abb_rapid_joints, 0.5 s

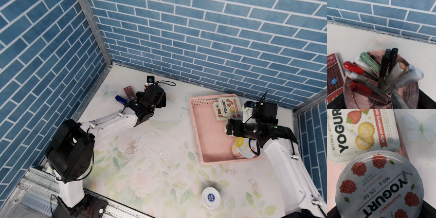R joints 7 118 98 -45 -1 -3, 494 -246 107, 42 7 -91, 17 -99 0, 92. L joints -20 119 83 -6 -27 -23, 542 187 104, 78 20 -60, 26 -97 1, 90. Camera 153 -2 752, 45 15 -88, 32 -95 0
T_ROB_R: MoveAbsJ [7.2,117.6,98.5,-45.1,-1.3,-3.3], vmax, fine, tool0;
T_ROB_R: g_MoveTo 91.8;
T_ROB_L: MoveAbsJ [-19.7,119.3,83.4,-6.0,-27.2,-23.4], vmax, fine, tool0;
T_ROB_L: g_MoveTo 90.1;

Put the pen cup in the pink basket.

T_ROB_R: MoveAbsJ [7.2,117.8,98.8,-45.7,-1.3,-3.3], vmax, fine, tool0;
T_ROB_R: g_MoveTo 92.2;
T_ROB_L: MoveAbsJ [-19.6,118.8,83.2,-6.2,-27.2,-23.4], vmax, fine, tool0;
T_ROB_L: g_MoveTo 49.9;
